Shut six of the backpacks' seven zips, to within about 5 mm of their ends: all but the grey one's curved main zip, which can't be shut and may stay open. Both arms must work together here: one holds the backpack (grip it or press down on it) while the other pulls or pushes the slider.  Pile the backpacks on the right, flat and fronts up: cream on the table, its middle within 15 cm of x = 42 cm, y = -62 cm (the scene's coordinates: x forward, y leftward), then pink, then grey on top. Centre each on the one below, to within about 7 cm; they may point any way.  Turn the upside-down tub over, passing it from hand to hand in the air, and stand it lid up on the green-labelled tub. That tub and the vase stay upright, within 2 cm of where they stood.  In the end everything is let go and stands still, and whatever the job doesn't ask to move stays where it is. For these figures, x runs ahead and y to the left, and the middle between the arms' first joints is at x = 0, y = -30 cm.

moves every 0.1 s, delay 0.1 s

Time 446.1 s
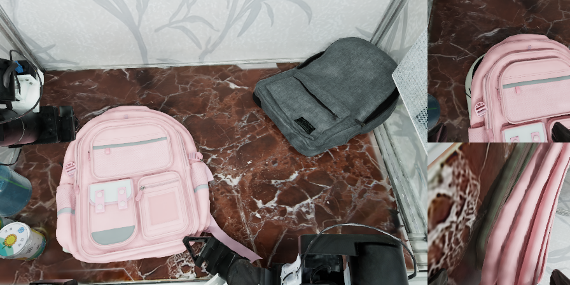C561 R489684281422535552468406514090 L414628332497584554600499508090

R514462500494512508500 L498501504497498498500
R517464512494518506500 L497504509493494496493
R520466520495522504500 L495505513489489495493
R522463527496525506500 L493508514487486494487
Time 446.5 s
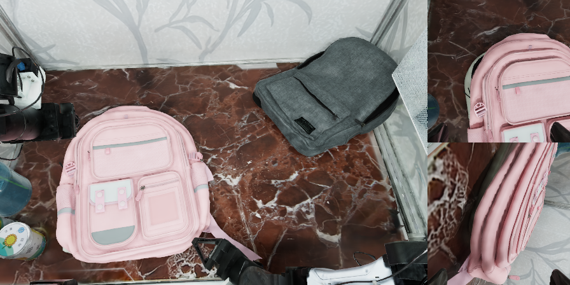C561 R495676280427537557468407519090 L414629336497587550599497511084

R524461531497526507500 L493511511485484493490
R522467528498523508500 L493511505486485494494
R522473532498522508500 L493511503487485495490
R523476539499523510500 L493512502486485495490
